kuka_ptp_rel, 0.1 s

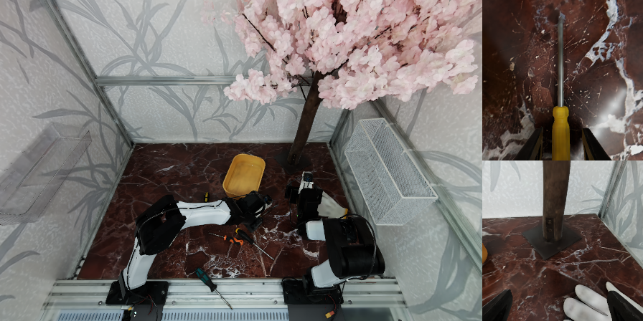R joints 4 87 20 49 14 2, 383 -322 110, 93 -18 -31, -18 -98 3, 94. L joints -58 121 81 -20 -3 -5, 268 -121 21, 28 -39 -88, -80 -60 0, 40. Camera -125 -60 888, 64 0 -77, 0 -100 0

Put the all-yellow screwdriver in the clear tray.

L: PTP_REL {A1 0.03, A2 0.00, A3 0.01, A4 -0.07, A5 0.02, A6 0.03}
L: GRIP(39.0)
